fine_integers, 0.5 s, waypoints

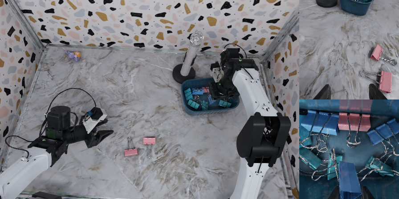R 460 -283 86, 9 1 -100, 22 -98 1, 26. L 286 149 116, 43 -75 -50, -83 -55 11, 50. Camera 24 -8 873, 46 1 -89, 6 -100 2
46041,-28263,8566,31150,3507,1488,2563,28622,14911,11560,20852,-10328,11181,5013

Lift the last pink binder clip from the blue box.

44989,-28713,5590,30089,4060,464,1985,28645,14936,11541,20865,-10327,11184,5008
